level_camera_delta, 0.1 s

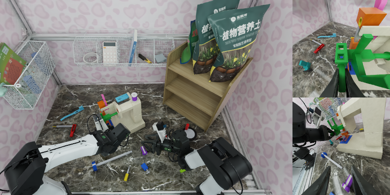R -10 769 370, -93 17 33, 37 46 81, 49. L -233 748 424, -43 50 75, 86 -1 50, 12. Camera 879, -1 77 64, 100 1 0

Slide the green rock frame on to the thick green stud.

R500500500500500500501 L508500506500502500488
